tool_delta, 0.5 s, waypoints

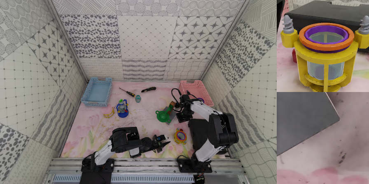R 337 841 401, 1 100 0, 96 -1 30, 22. L 207 828 250, 95 11 29, 29 1 -96, 22. Camera 886, 1 77 63, 100 -1 0

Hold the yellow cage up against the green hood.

R499500500500500501495 L492503523500500500499
